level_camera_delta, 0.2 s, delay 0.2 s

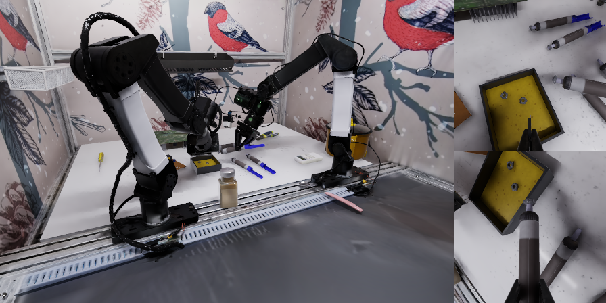R 43 313 836, -47 86 -20, 43 42 80, 18. L -73 309 785, 5 64 77, 100 -9 0, 3. Camera 390, 0 37 93, 100 0 0

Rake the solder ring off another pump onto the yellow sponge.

R479500483494492505482 L502503504500500500497
